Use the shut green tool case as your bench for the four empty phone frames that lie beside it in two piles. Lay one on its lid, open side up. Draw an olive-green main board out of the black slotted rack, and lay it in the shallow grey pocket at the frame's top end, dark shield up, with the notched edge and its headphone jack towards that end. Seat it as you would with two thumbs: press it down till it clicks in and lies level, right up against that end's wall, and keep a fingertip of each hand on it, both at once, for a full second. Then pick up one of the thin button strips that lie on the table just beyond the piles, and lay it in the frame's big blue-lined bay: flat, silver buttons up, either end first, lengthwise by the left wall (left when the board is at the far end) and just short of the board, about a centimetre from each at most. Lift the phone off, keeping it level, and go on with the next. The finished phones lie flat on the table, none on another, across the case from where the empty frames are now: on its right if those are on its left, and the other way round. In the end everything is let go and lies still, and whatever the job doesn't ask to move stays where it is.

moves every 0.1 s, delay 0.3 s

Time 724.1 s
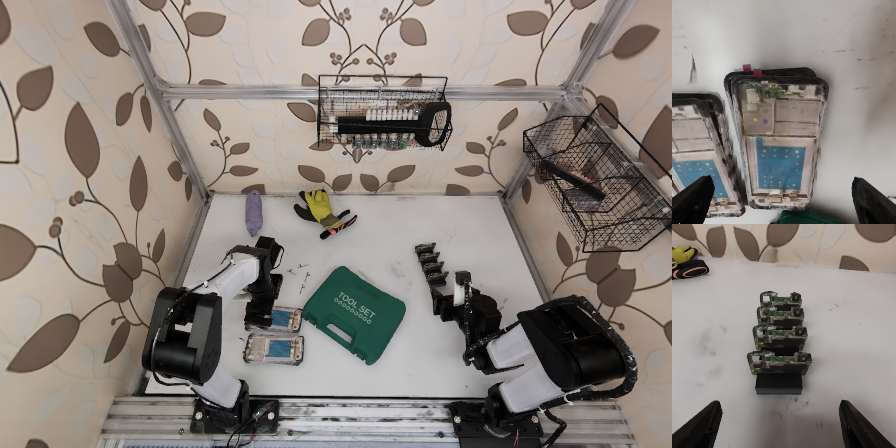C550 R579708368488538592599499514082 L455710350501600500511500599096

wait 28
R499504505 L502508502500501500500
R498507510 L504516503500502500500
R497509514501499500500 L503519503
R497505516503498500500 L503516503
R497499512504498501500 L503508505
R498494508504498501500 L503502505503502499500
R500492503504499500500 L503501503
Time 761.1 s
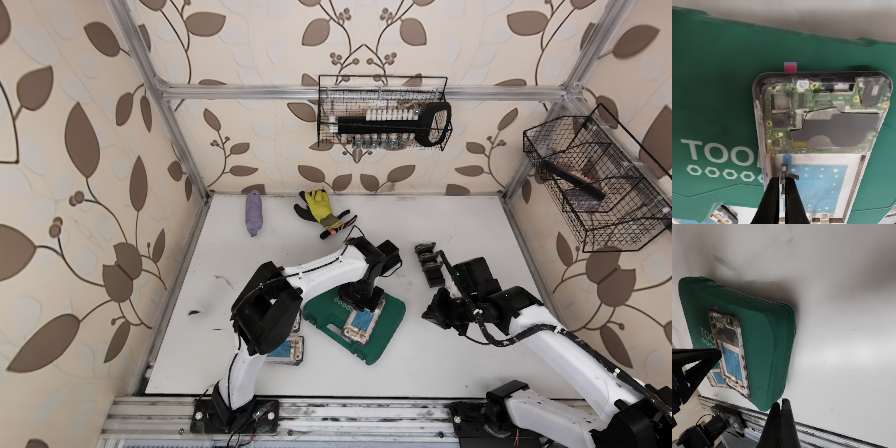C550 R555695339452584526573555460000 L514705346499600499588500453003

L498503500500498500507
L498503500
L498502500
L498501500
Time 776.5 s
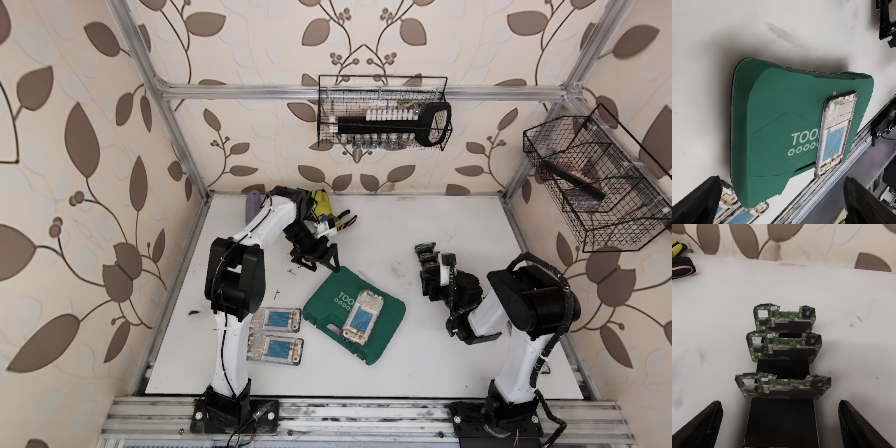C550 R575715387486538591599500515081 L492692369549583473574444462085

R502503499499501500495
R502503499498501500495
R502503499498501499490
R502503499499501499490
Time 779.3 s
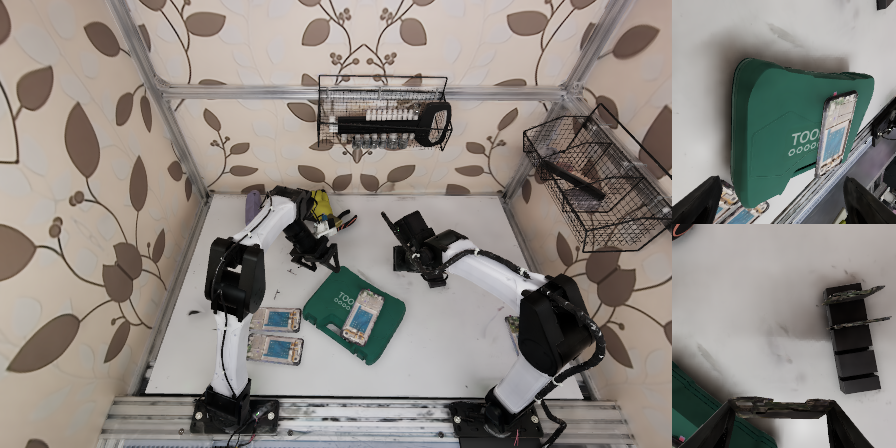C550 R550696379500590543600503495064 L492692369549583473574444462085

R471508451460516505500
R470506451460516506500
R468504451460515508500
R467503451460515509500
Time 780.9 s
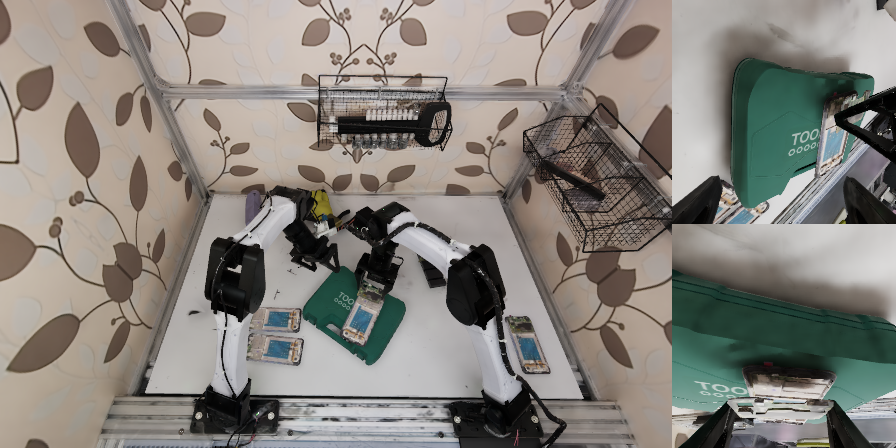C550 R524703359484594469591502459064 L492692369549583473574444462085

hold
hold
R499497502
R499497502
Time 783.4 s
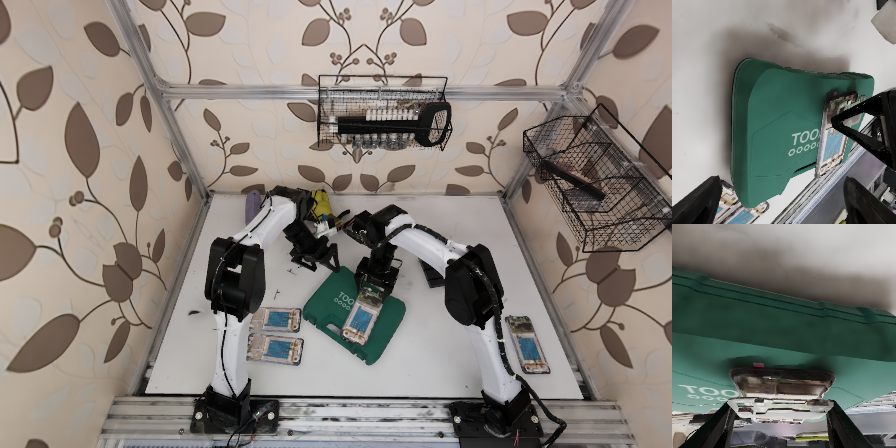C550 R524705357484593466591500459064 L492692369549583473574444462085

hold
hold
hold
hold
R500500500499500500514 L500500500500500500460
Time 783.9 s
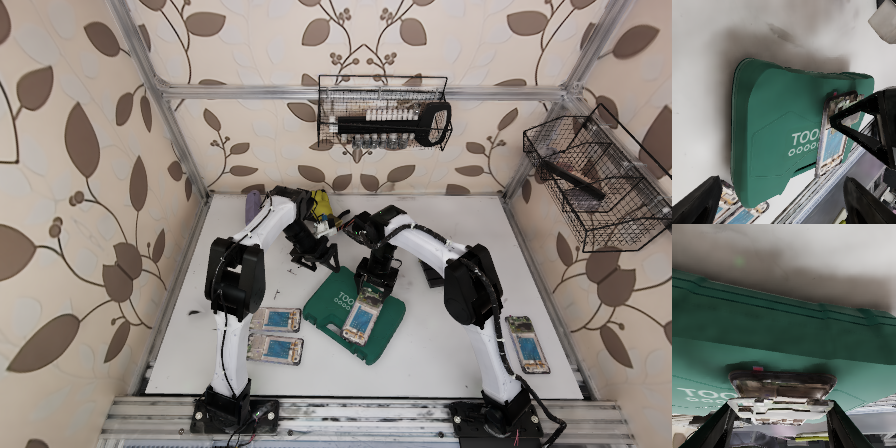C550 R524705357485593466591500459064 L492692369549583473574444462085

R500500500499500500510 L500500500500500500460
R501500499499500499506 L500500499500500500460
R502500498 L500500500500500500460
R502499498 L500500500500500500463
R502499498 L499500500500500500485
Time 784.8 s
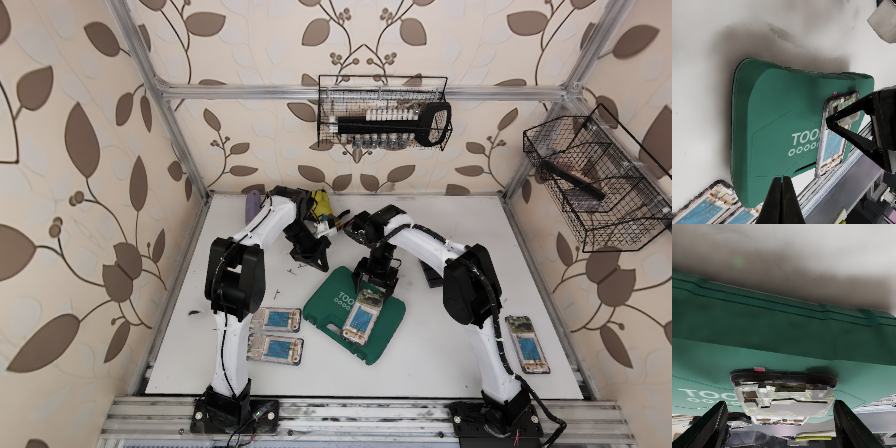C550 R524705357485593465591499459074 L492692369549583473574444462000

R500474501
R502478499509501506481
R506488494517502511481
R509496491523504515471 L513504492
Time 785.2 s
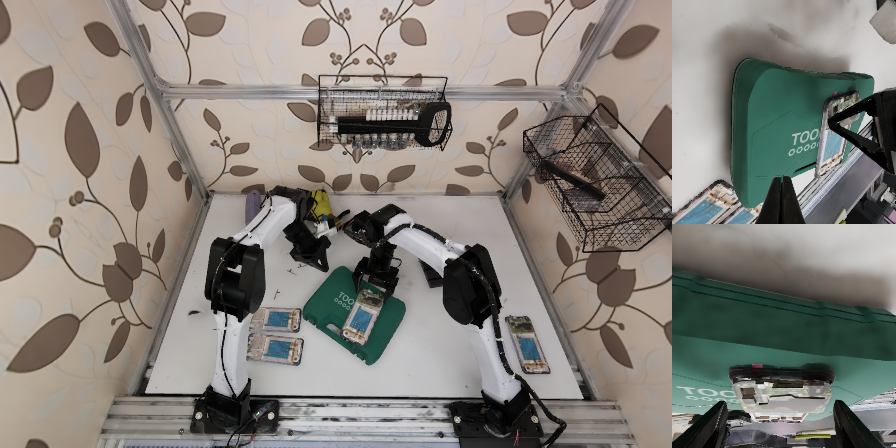C550 R524704357485593465591499459074 L492692369549583473574444462000

R501490504533506520481 L526507484
R492488516539507524472 L536510478
R490490520539509524481 L543509475
R490492520539510524471 L543507479
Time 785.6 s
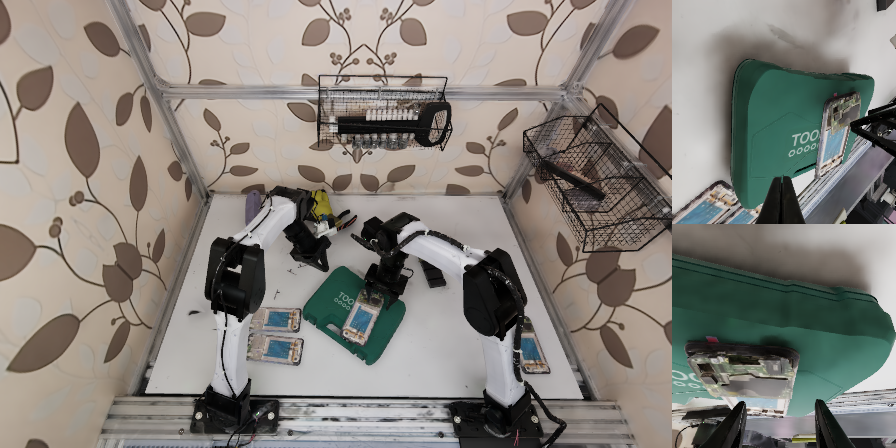C550 R529703350480594472590506457042 L493693369549583473574444462000

R489491520538511524481 L541507483502497498500
R486488523531509520495 L541508484502496498500
R483485526524506515500 L542508483501496498500
R482484528517504511500 L529505489501497498500
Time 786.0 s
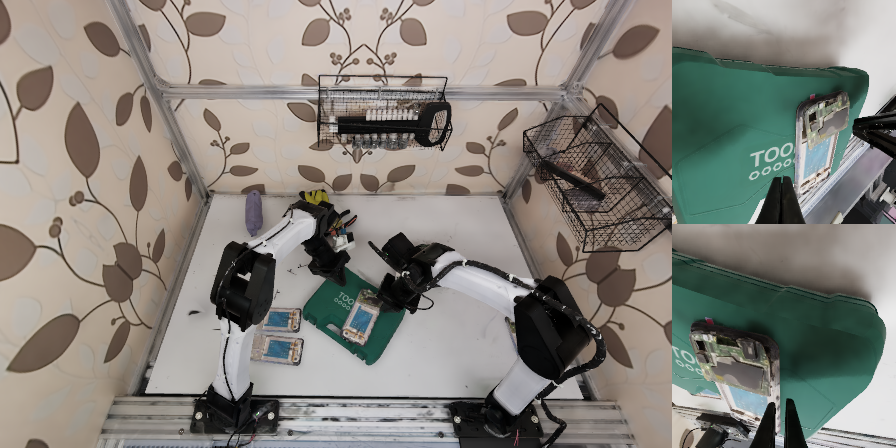C550 R532705347463593500584533456003 L506697360547583470574445461000

R487489520513502508500 L517501497502497498500
R492495513509501505500 L506503502502497499500
R494499509508501504500 L502508503
R495500508507501503500 L501512501
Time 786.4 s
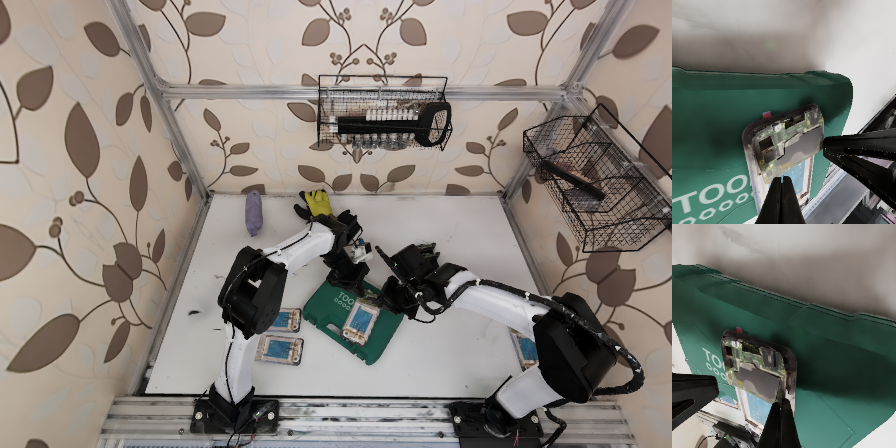C550 R529704351454587518577549458000 L517700353547583471574445461000

R495502507506501503500 L502514500
R495502507506501503500 L501514500
R495503507506501503500 L499513501
R496504506505500502500 L498514500
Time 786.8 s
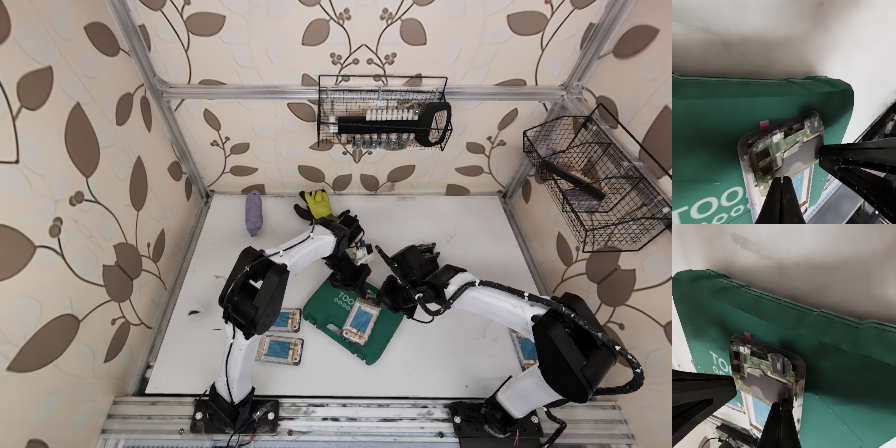C550 R529704352453586520576551459000 L518702354548583472574445462000

R497505505505500502500 L497514500
R499507504505500502500 L497511500
R500509502505500502500 L498509500
R501509501504500501500 L498509499
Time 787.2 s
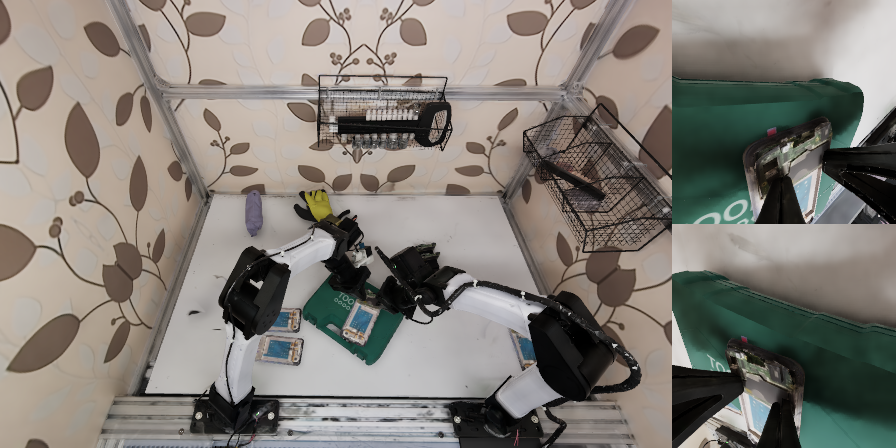C550 R528706352452585521575552459000 L518704353548583473574444462000

R503509499 L499508499
R504509498 L498508499
R504509497 L498508499
R504508497 L498508499
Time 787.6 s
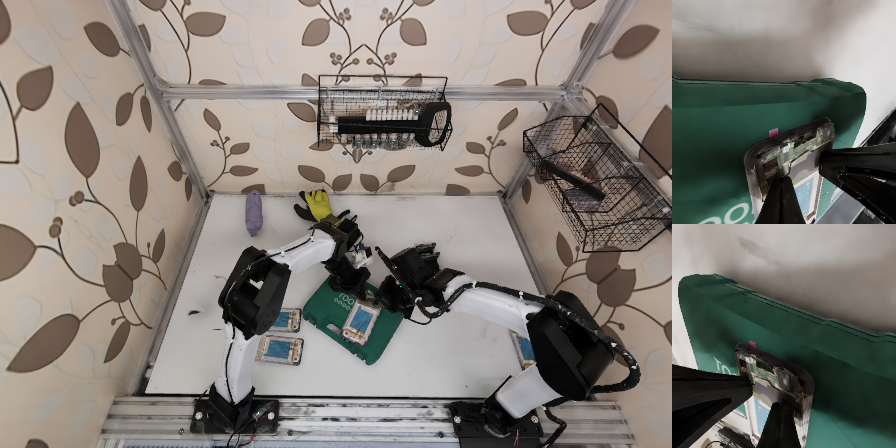C550 R527706354450583523574555461000 L518705353549583473574444462000

R504508497 L498508499
R505508497 L498508500
R505508496 L498507500
R505508496 L498507500
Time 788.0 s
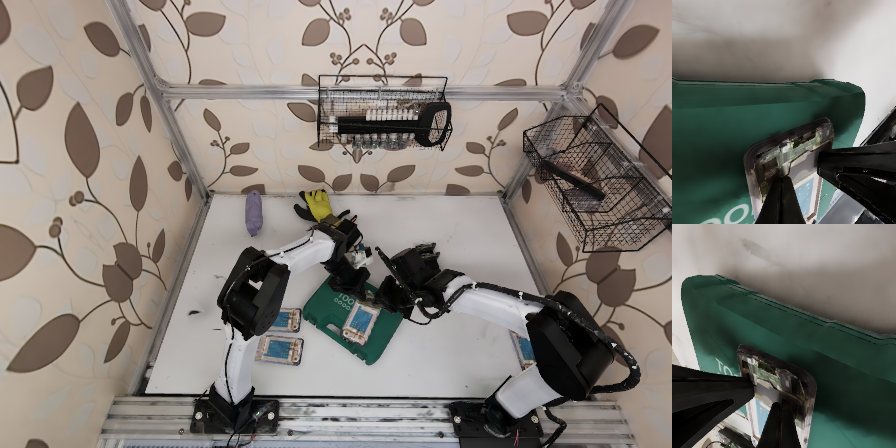C550 R527706354449583524573556462000 L518705353550583473573444462000

R505508496499501497500 L498507500
R505508496499500497500 L498507500
R506508496499501497500 L498507500
R506508496499500497500 L498507500
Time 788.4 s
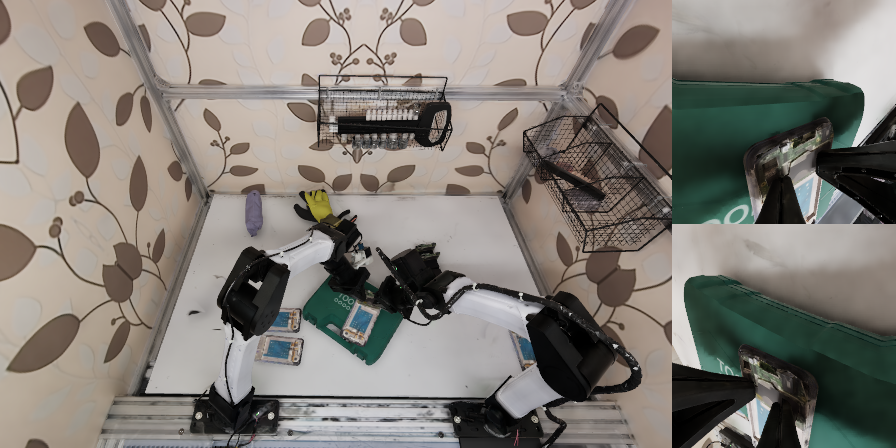C550 R527706354449582525573557462000 L518705353550582473573443462000

R506508496499501497500 L498507500
R506508496499501497500 L498507500
R506508496499501497500 L498506500
R506508496498501496500 L498506500
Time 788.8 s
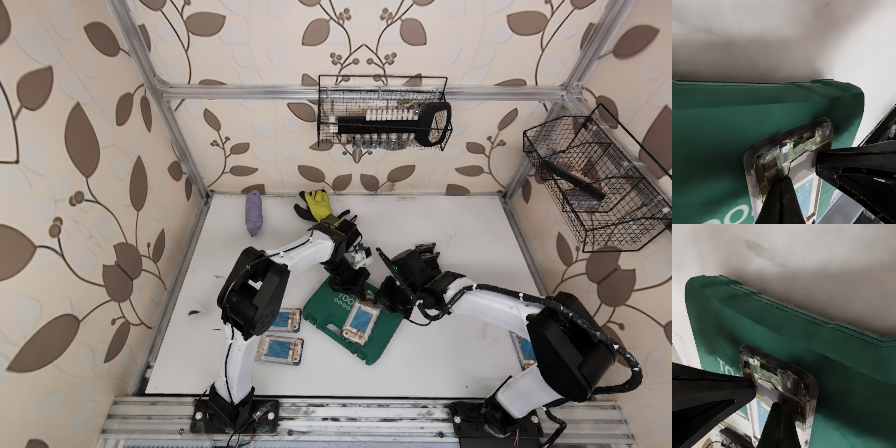C550 R527706354448582525573558463000 L518705353550582473573443462000

R506508496498501496500 L498507500
R506508496498501496500 L498507500
R505508495498501496500 L497507500
R504508493498501496500 L497506500
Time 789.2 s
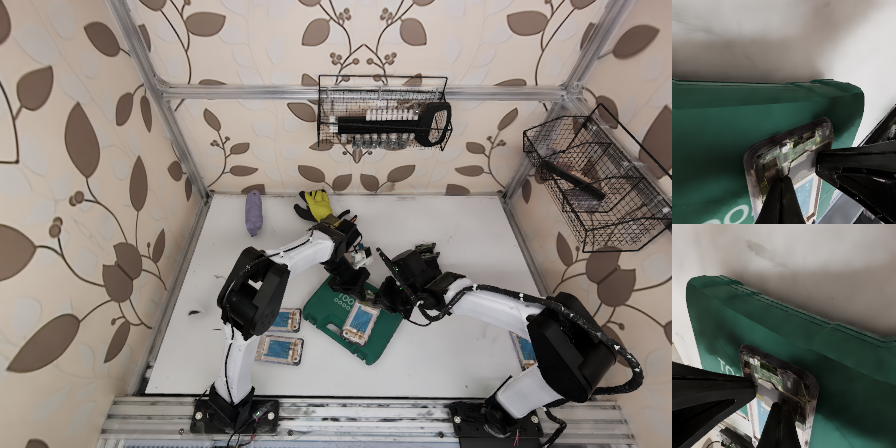C550 R527706354448581526572558463000 L518705353550582473573443462000

R504508492498501496500 L498507500
R503508491498501497500 L498507500
R504508491497501497500 L498507500
R504508491497500497500 L498506500
R504507491496500497500 L498506500
R505508491496500497500 L497507500
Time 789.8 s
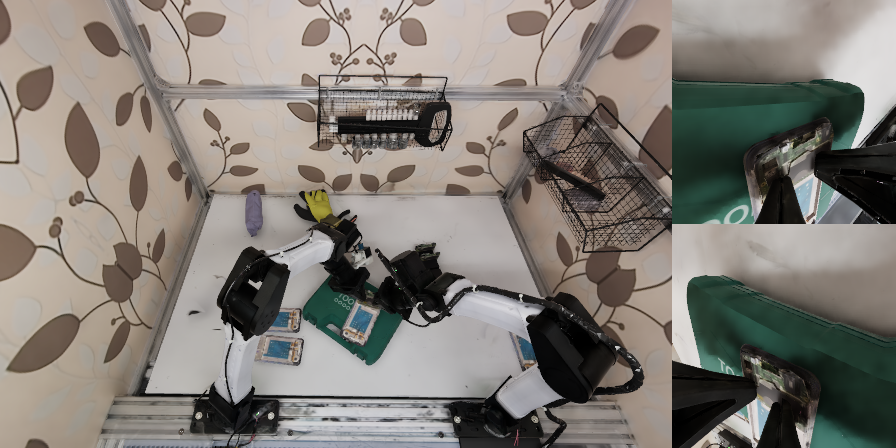C550 R526706354449581527573558464000 L518705353550582473573443462000

R504507491496500497500 L497507500
R504507491496500497500 L498506500
R504507492496500497500 L498506500
R504507492496500498500 L497507500
R504507492496500498500 L497507500
R504507492496500498500 L498506500
R504507492496500498500 L498507500
R504507492496500498500 L497507500
R504507492496500498500 L497507500
R504507492496500498500 L497507500
R504507492496500498500 L498506500
R503507491496500498500 L498506500
R501507490497500498500 L497505500
R500507489497500498500 L497505500
R499507488496500498500 L498505500
R500507489496500498500 L498505500
R502507490496499498500 L497505500
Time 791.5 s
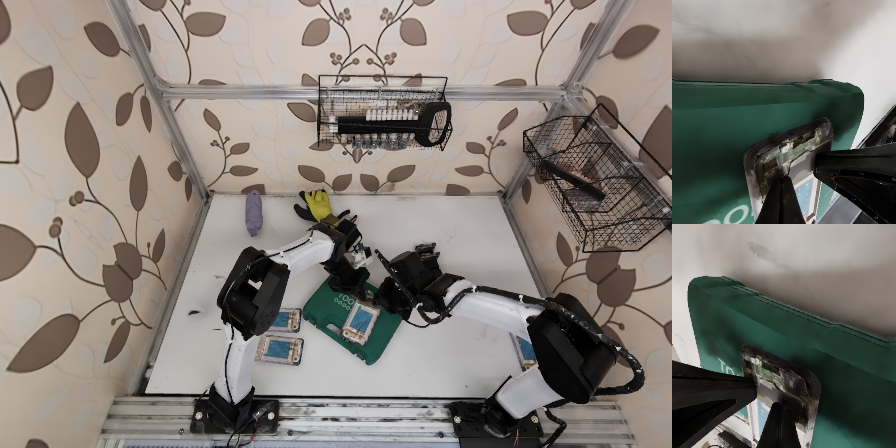C550 R526706354449581528573558464000 L518705353551582473573443462000

R503507491496499498500 L497505500
R503506491496499498500 L497505500
R503506491496499498500 L498505500
R503506492496499498500 L498505500
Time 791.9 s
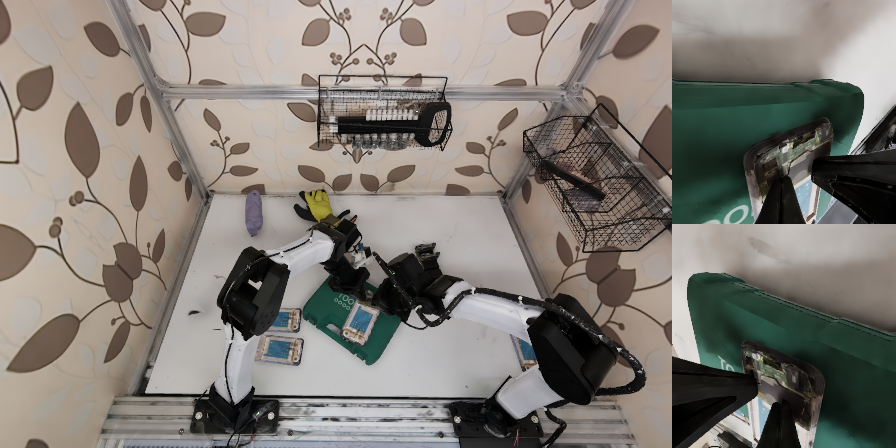C550 R525706353449581528573558463000 L518705353551582473573443462000

R503506492496499498500 L497505500
R503506492496499498500 L497505500
R503506492496499498500 L497505500
R503506492496499498500 L497505500
R503506492496499498500 L498505500
R503506492496499498500 L498505500
R503506492496499498500 L497505500
R503506492496499498500 L498505500
R503506492496499498500 L498505500
R504500495496499498500 L498505500
R504493497496499498500 L498505500
R506488501496499498500 L498505500
R506483507497500498500 L498505500
R509483518 L498505500
R510483530 L498505500
R511484540505499503500 L498505500
R510485545507499504500 L498505500
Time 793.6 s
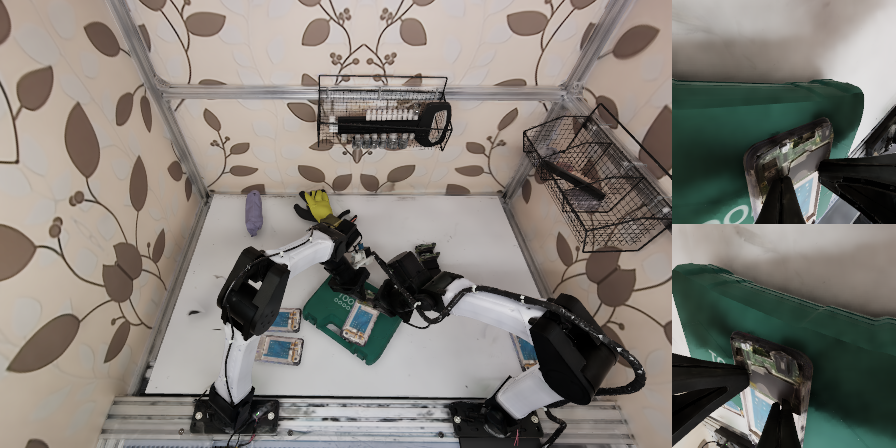C550 R527706351453585522575552460000 L518705353551582473573443462000

R506488538508498504500 L498505500
R500490532509498504500 L497505500
R495488527510498504500 L498505500
R492485526512498505500 L498505500
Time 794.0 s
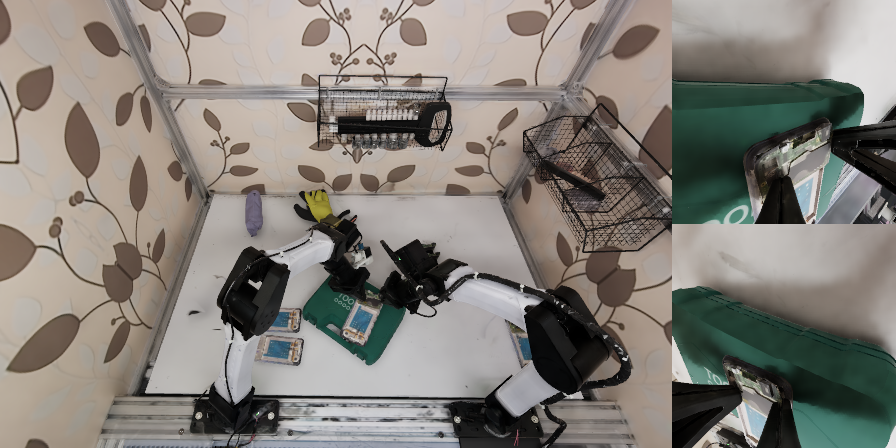C550 R533706356454587518575549456000 L518705353551582473573443462000

R492484526512499505500 L498505500
R492485526511499505500 L498505500
R492485526511499505500 L498505500
R492485526511499505500 L498505500
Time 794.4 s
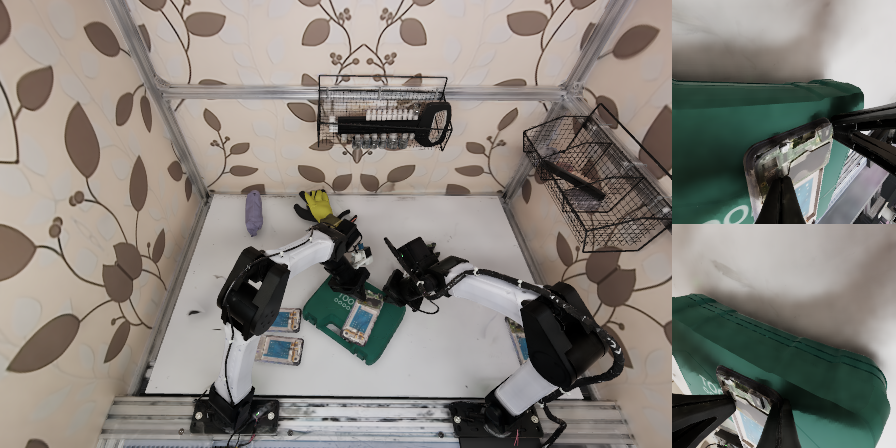C550 R534708357454587516576548456000 L518705353551582473573443462000

R492485526511499504500 L498505500
R492485525511500504500 L498505500
R492485525511501504500 L497505500
R492485525511501504500 L498505500
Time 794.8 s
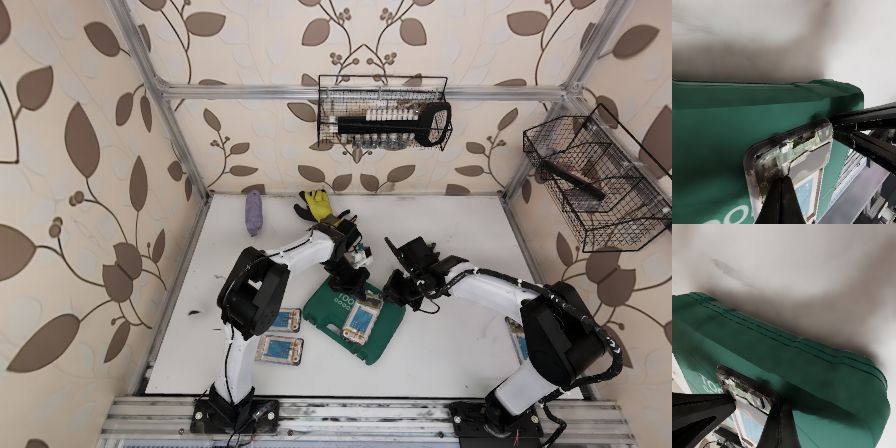C550 R534708357454587515576548457000 L518705353551582473573443462000

R492485525511501504500 L498505500
R492485524511501504500 L498505500
R492485524511502504500 L498505500
R492485524511502504500 L498505500
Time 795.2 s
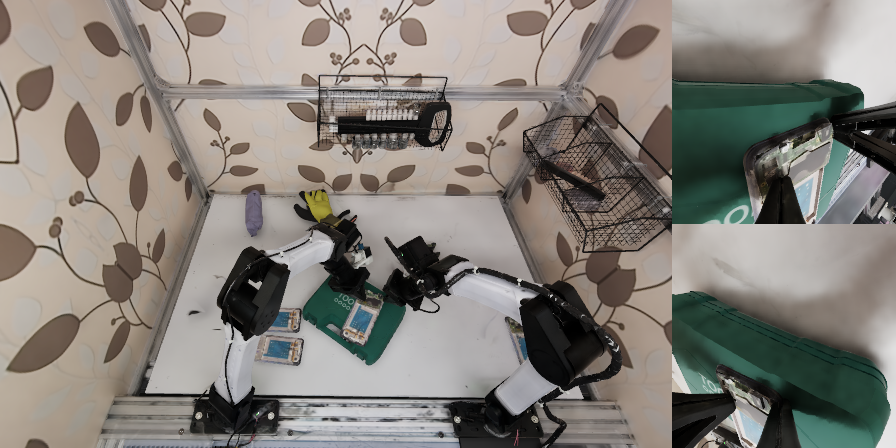C550 R534708357454587515577548458000 L518705353551582473573443462000

R492485524511502504500 L498505500
R492485524511502504500 L498505499
R492485522510501505500 L498505499
R491486518509500505500 L498505499
R491487512507499505500 L498505498
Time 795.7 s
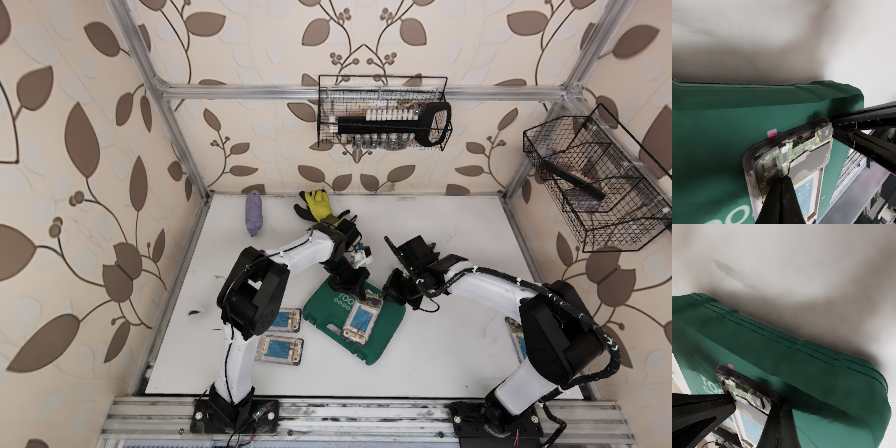C550 R534707358454587516577548458000 L518705354551582474573443462000

R495494498501498503500 L498505498
R501503488496498500500 L498505498
R502505486495498499500 L498505498
R503505486495499499500 L498505498
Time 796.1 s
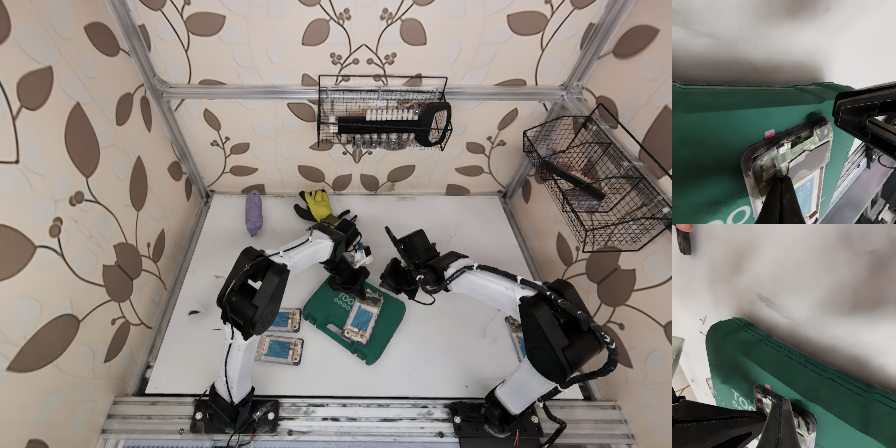C550 R532703367451582528574557463000 L518705354551582474573443462000

R503505487495499499500 L498505498
R504504489496499499500 L499504498
R503502492497500499500 L498504498
R501500496 L498504498
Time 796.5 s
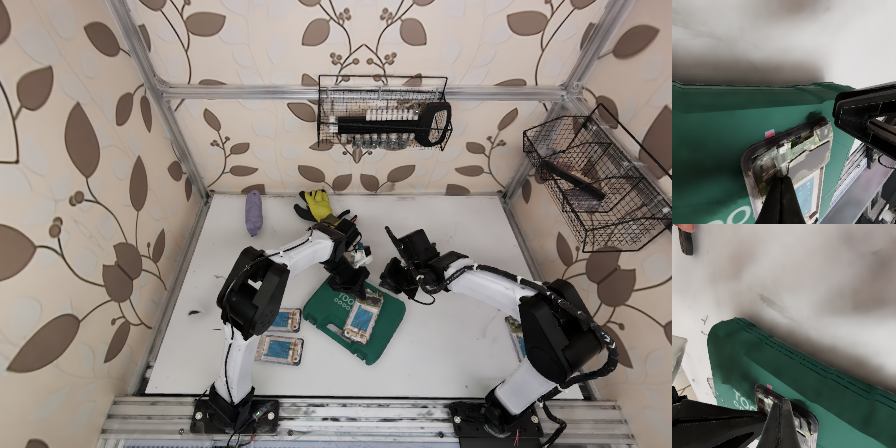C550 R532703366451583528574556463000 L518705354551582474573443462000

L498504498
L498504498
L498504498
L498504498
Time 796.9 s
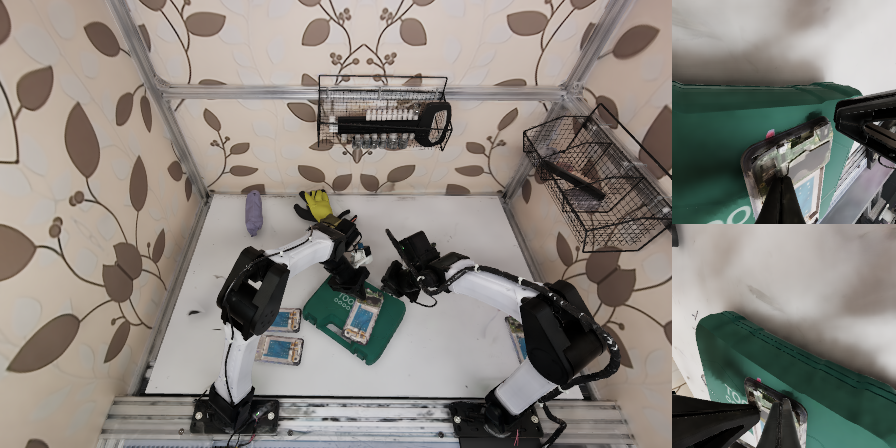C550 R533704364452584525575554461000 L518705354551582474573443462000

R499502501 L498504498
R498505502 L498504498
R497506502 L498504498
R495507502 L498504498
R494506502 L498504498
R494506501 L498504498
R495506500 L498504498
R495506500 L498505498
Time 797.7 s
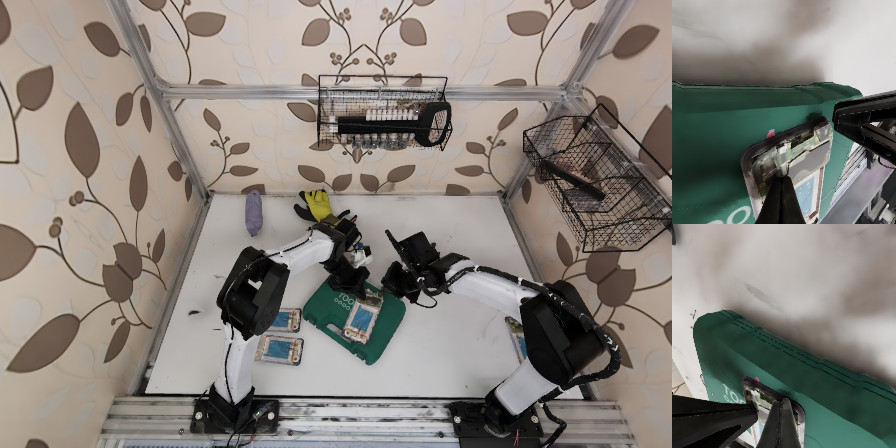C550 R532705363452584524575554461000 L518705354551582474573443462000

R496504501 L498504498
R496503503 L499504498
R497502504 L498504498
R498502504 L498504498
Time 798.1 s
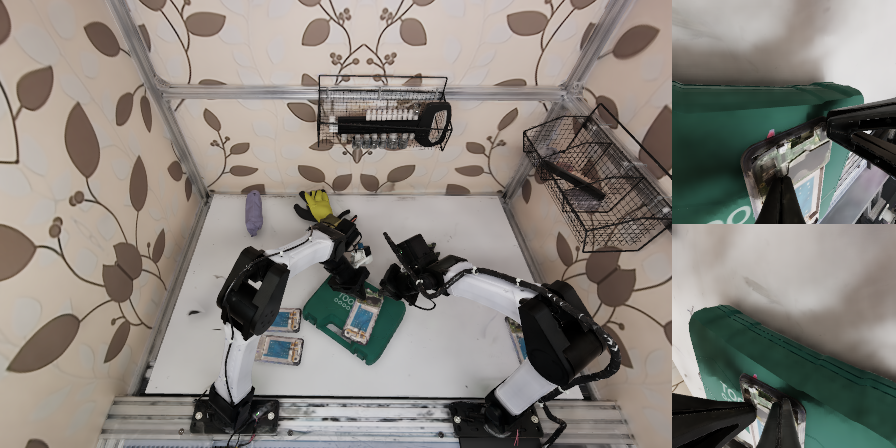C550 R531706362451584523575554461000 L518705354551582474573443462000

R498503504 L498504498
R498503504 L498504498
R498503504 L498505498
R499503503 L498504498
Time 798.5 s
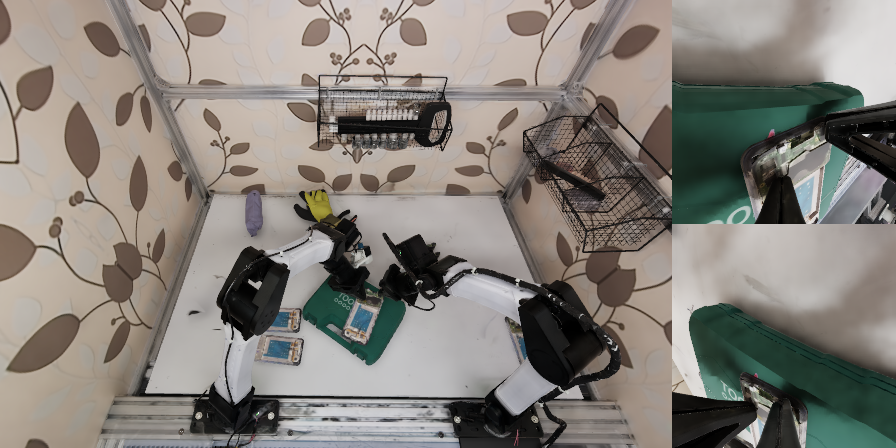C550 R531706362451584523575554461000 L518705354551582474573443462000

R500504502 L498504498
R501504501 L498504498
R501504500 L498504498
R501502500 L498504498
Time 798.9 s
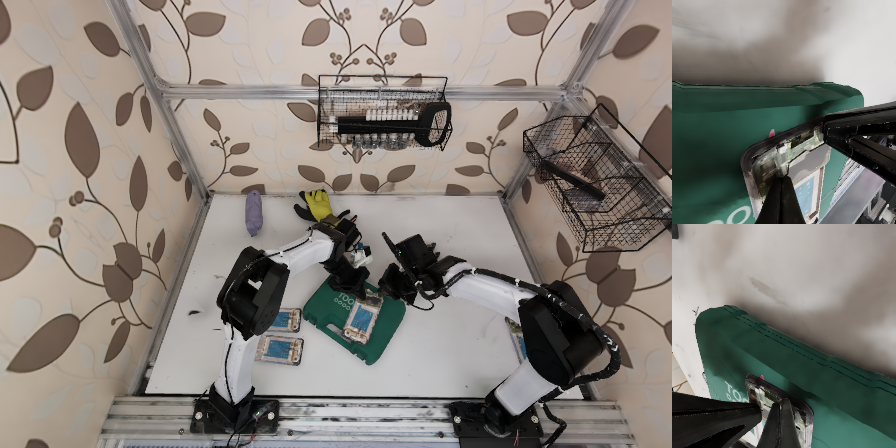C550 R530705363450583525574555462000 L518705354551582474573443462000

L498504498
L498504498
L499504498
R501500501 L498504498
R502499503 L498504498
R503498505 L498504498
R503498507 L498504498
R503499507 L498504498
R504500507 L498504498
R504502505 L498504498
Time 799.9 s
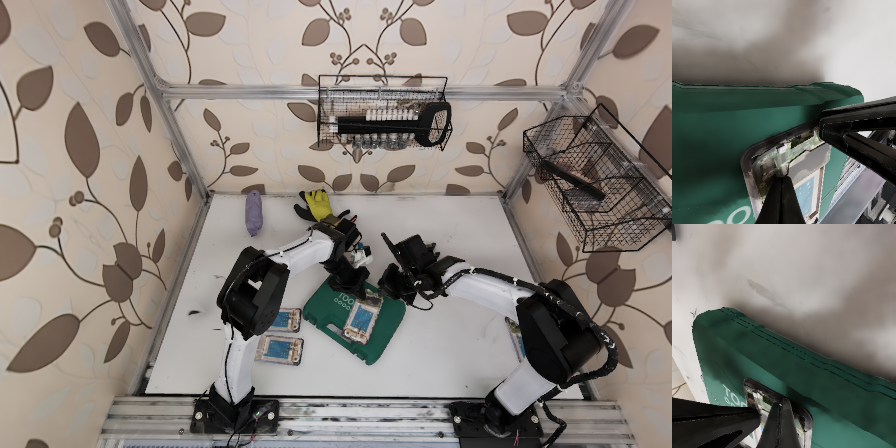C550 R530706363451583525574555461000 L518705354551582474573443462000

R503503503 L498504498
R501500502 L498504498
L499504498
L498504498
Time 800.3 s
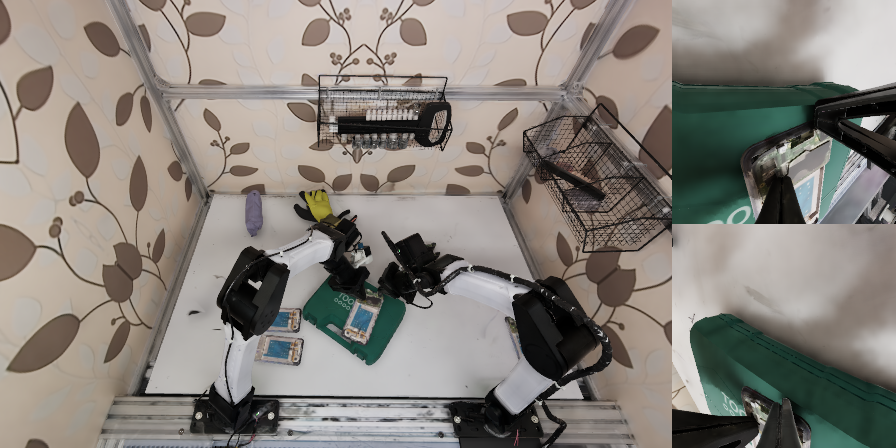C550 R531707365452584525574554460000 L518705354551582474573443462000

R501498501 L498504498
L498504498
R501498501 L498504498
R500498501 L498504498
R500497501 L498504498
